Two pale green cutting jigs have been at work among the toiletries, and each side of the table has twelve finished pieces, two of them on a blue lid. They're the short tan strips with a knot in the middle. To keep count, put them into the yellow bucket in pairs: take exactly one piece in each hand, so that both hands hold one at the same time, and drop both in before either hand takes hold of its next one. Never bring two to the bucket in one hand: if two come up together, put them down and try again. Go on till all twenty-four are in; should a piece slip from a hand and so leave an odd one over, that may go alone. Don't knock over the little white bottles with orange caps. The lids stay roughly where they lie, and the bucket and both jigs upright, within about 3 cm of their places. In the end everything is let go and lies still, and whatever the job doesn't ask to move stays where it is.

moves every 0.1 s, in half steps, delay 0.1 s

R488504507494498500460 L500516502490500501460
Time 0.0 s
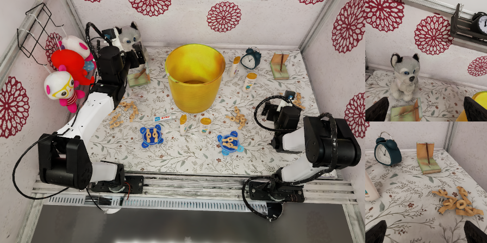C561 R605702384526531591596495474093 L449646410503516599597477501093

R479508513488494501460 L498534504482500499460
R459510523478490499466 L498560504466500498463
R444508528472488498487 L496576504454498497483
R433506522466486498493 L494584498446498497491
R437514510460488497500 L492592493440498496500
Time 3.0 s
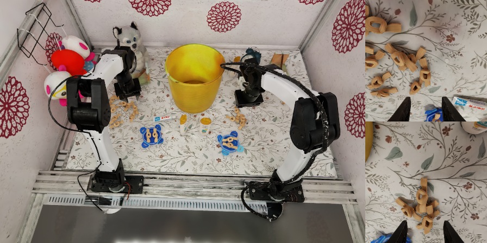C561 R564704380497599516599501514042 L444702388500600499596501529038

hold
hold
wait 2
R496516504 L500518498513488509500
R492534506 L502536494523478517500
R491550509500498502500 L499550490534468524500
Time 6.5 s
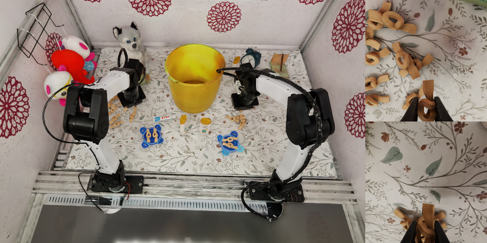C561 R562704382495598517599502515019 L445703387484597520587504548019

R507448482 L510456475494500500490
R509476483 L507480478492500501490
R505480490 L509484485
R504478498 L510482493
R502478500 L510482497
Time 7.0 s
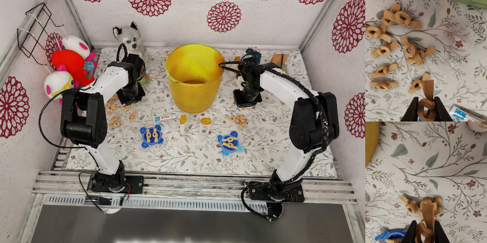C561 R562702379496599513599502515019 L445700384483597516587507548019

R502478502 L510482501
R502478506 L506486502
R500484506 L504490500
R500492504 L502494500
hold
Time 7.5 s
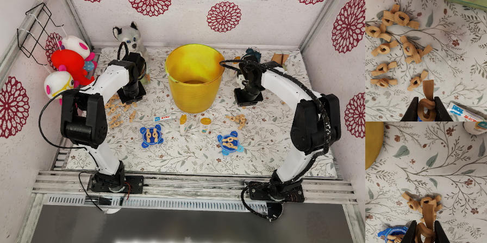C561 R562699379496599515599502515019 L445699384483597517587507548019

hold
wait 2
R501480508506498502500 L511476511510504495490
R501458516514498503500 L517452523516508493490
R498416530526498504500 L534412538529516490490
R499384542539496508500 L545382551539522488490
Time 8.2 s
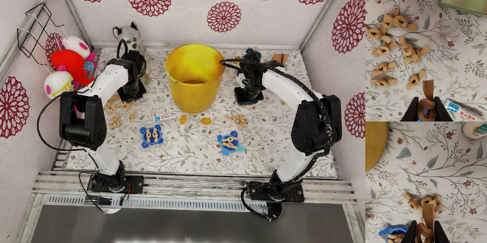C561 R562695380494598520599503516019 L447692386486596524588501547019

R493366549543496509500 L557370553543526487490
R491366547543496509500 L561370552543530487490
R481374545541496509500 L567376550541530489490
R475380542539496508500 L573380550541532489490
R459384543539494510500 L585382551542534491490
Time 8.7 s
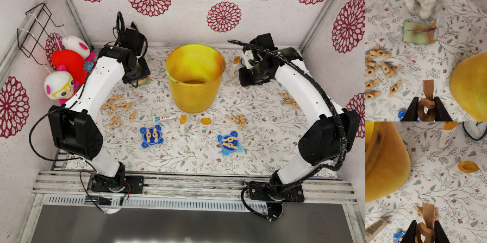C561 R558665391485586549598505520019 L461663396502584554594480527019

R445384544541492511500 L594380554544536491490
R419398545539490512500 L612394553544540493490
R403410550537490514500 L626414556542542497490
R385454553527492512500 L642474553528546504490
R377504558517494511500 L649522551517546513490
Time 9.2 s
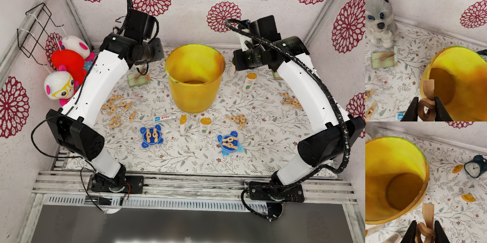C561 R541646396473572564594506532019 L484644402521569570597474497019

R387554553502496508500 L629566542505542516490
R401574548496498506500 L608588535499536518490
R431558542498502506500 L572572530499526514490
R450540535500504506500 L550558525501518510490
R468522530502506506519 L530538524502512506521
